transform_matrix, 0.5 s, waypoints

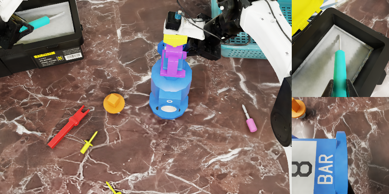R 468 -93 97, 4 56 -83, 100 -9 -2, 9. L 507 292 156, 50 -41 -76, -65 -76 -2, 20. Camera 7 -2 857, 41 1 -91, 0 -100 -1
right matrix: 0.090 0.995 0.035 0.468 0.824 -0.095 0.558 -0.093 0.559 -0.022 -0.829 0.097; gripper: 0.009
left matrix: 0.568 -0.654 0.499 0.507 -0.509 -0.756 -0.412 0.292 0.647 -0.020 -0.762 0.156; gripper: 0.020

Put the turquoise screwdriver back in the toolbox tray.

right matrix: 0.098 0.995 0.035 0.470 0.827 -0.101 0.553 -0.097 0.554 -0.025 -0.832 0.097; gripper: 0.000
left matrix: 0.557 -0.669 0.492 0.506 -0.499 -0.743 -0.445 0.290 0.664 0.002 -0.748 0.153; gripper: 0.000
